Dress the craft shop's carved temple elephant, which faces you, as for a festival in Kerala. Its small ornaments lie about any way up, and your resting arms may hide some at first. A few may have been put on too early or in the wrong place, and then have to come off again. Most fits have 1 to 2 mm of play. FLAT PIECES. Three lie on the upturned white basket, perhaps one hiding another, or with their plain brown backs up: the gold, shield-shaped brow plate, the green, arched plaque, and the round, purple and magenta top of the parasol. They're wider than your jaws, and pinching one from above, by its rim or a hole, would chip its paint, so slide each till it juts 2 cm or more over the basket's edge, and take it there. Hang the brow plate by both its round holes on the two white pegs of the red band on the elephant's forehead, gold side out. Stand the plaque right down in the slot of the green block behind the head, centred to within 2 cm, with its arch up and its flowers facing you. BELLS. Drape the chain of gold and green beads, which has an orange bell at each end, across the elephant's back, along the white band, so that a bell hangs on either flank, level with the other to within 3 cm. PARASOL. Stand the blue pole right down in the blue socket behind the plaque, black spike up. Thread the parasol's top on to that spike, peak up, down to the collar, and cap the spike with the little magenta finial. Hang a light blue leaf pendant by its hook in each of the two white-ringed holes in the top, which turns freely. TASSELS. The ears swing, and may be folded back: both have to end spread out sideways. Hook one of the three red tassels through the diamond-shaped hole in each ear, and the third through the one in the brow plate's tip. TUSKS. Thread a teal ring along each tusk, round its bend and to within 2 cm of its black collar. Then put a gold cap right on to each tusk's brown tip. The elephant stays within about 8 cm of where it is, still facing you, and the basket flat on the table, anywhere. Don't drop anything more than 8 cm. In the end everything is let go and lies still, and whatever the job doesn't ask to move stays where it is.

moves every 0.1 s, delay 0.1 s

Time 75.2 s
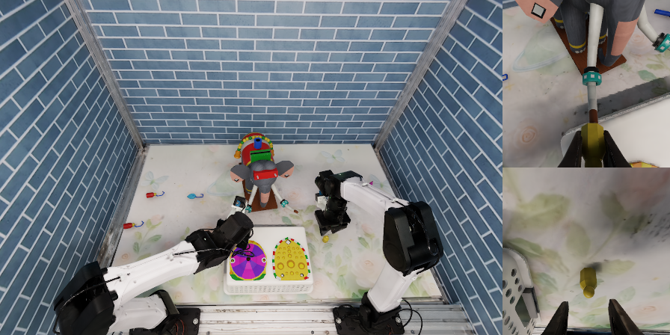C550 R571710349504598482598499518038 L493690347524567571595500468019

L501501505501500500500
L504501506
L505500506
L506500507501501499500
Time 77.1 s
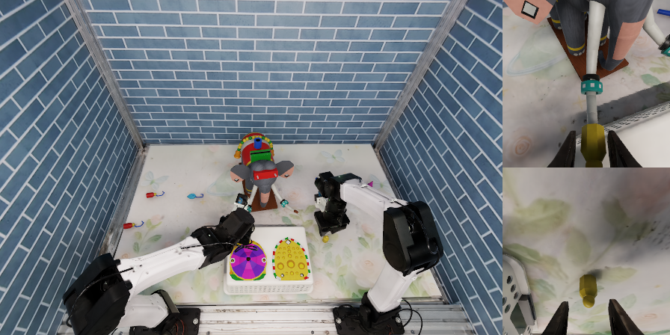C550 R571715349505599483598499522038 L495693351525566571594499467031

R501525493499496500500 L496491490500499500500
R501518492498497500500 L492483480500498501500
R500509496 L491478476
R499503498499498500500 L491476477500498500500
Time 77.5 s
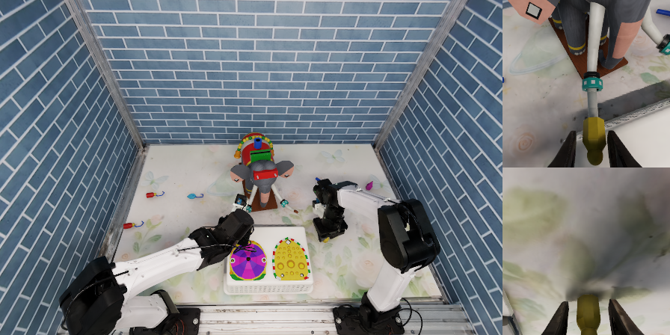C550 R571720348505598483597499524038 L494689348526566571594500466031

R499501498 L493480486500497499500
L496482491501497498500
L497491495500498500500
L497498498499499501500
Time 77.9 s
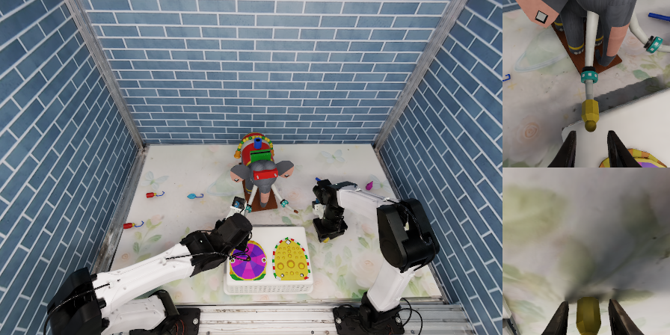C550 R571720348505598483597499524038 L493686344526566570594499466031

L498499500
L499498500
L500498499
L500498499
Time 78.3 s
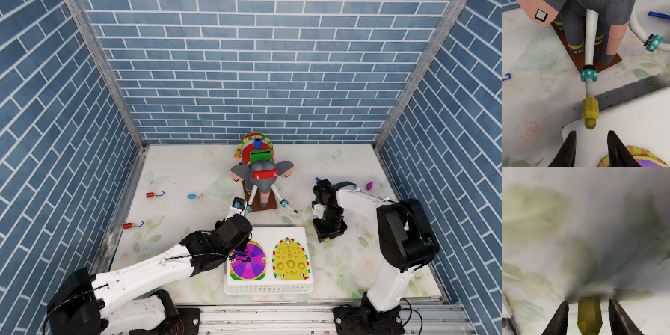C550 R571720348505598483597499526038 L493686344526566570594499466031

L500498499
L500498499
L500498499
L500497499
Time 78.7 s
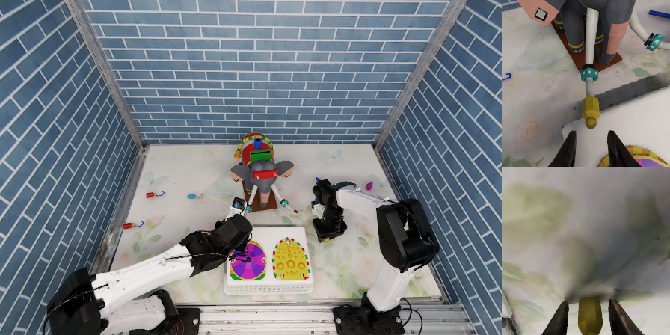C550 R571720348505598483597499526038 L493686344525567570594500466031

L500497500
hold
hold
hold
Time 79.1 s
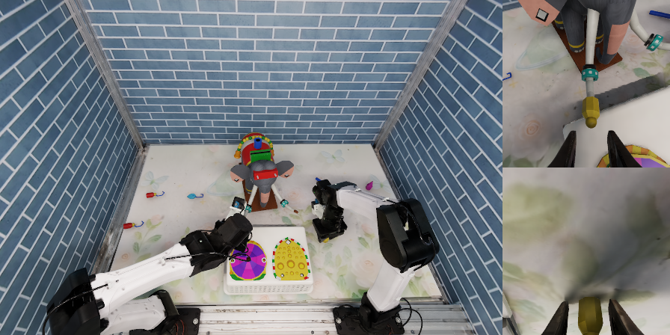C550 R571720348505598483597499526038 L493686344525567570594499467031

R501501499500500499475
R501501499500500499475
R500501499500500500486
R501501499500500500494
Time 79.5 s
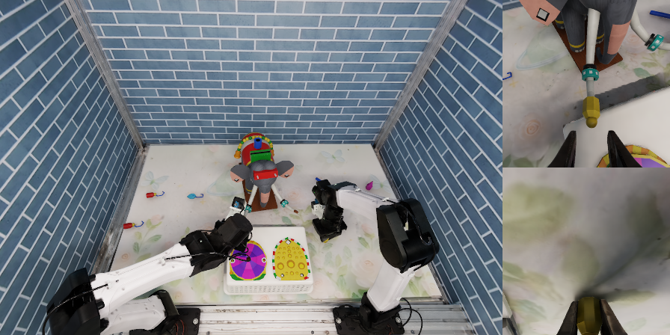C550 R571720348506598483596499526019 L493686344525567570594499467031

R501501499500501500494
R501501499500501500494
R500500499500501500504
R501500499
R501500499
R500500499
R501483499500499500500
R501465499
R489454507512495508500
R476446518526491516500
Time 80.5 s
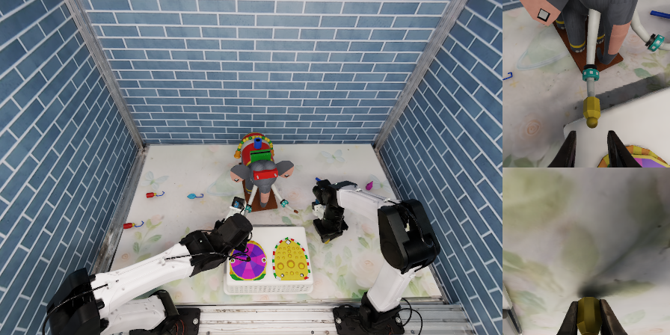C550 R571716347505598483596499526019 L493686344525567570594500467031

R466442521539488522500
R459442522546485525500
R456443521548484526500
R454441523550483527500
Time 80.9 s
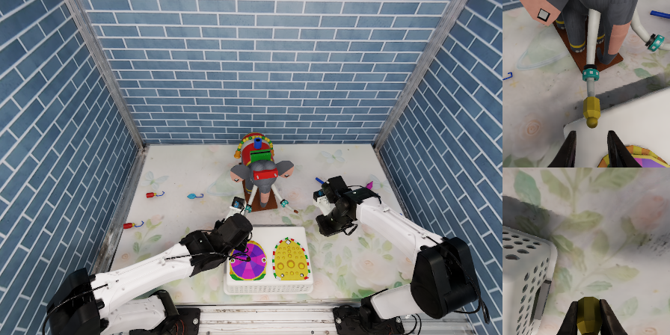C550 R563699348486596522592505539019 L493686344525567570594500467031

R454442520547482525500
R455443517545481522500
R459452519537484517500
R464460520531487512500
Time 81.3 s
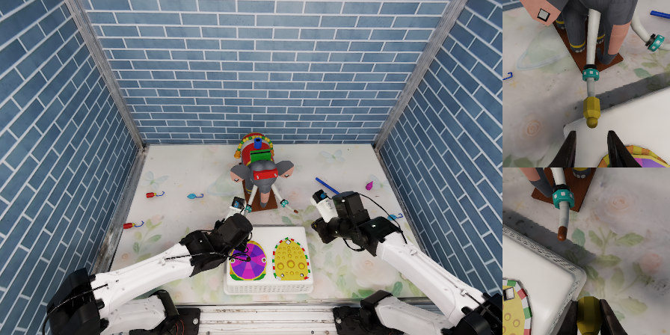C550 R553688349463577552584503555019 L493686344525567570594500467031

R471477525520492508500
R476490527513496505500
R482496525508498503500
R485499519506498502500
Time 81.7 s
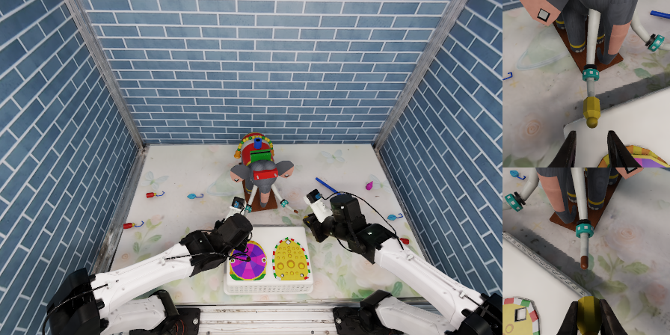C550 R547689353458571556580501559019 L493686344525567570594500467031

R488492514507499503500
R490487512507499503500
R492485511507499503500
R493485511507499503500
